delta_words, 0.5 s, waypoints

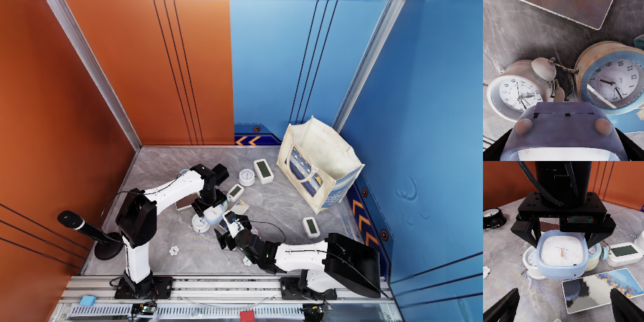R -61 766 322, -60 35 72, 77 1 64, 93. L -134 806 405, -1 100 -3, 78 3 63, 89. Camera 901, 0 76 65, 100 0 0

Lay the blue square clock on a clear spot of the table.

R right 0 tipaway 0 open 1 L right 3 up 14 near 1 tipaway 1 ccw 1 tipright 1 close 41
